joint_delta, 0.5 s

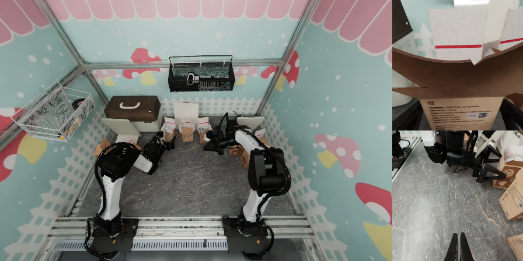R joints 4 107 79 -55 -59 -82, 348 -131 143, -2 86 -51, 100 1 -2, 2. L joints -24 129 49 77 -8 0, 493 110 71, 96 -28 -6, -28 -96 -1, 93. Camera -55 -76 795, 63 0 -77, 0 -100 0

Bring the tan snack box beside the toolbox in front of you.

L499519523505499503482
